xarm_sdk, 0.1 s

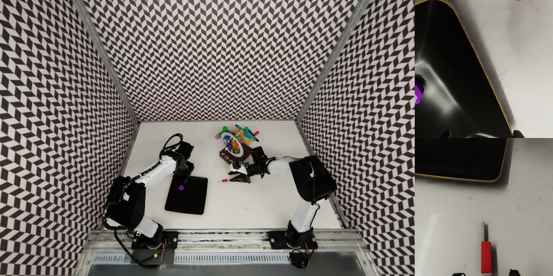R 283 -56 49, -7 86 -50, 100 8 0, 32. L 283 174 72, 19 -13 -97, 86 -46 22, 44. Camera -120 56 881, 63 1 -78, 0 -100 -2
right.set_servo_cartesian([283.2, -56.3, 48.8, -179.8, -60.1, 94.4])
right.set_gripper_position(293)
left.set_servo_cartesian([282.9, 174.4, 72.3, 167.0, 1.4, 61.6])
left.set_gripper_position(405)

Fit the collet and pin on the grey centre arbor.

right.set_servo_cartesian([283.5, -56.4, 48.8, -179.9, -60.1, 94.5])
right.set_gripper_position(283)
left.set_servo_cartesian([253.5, 198.8, 78.4, 175.2, 0.7, 68.7])
left.set_gripper_position(408)
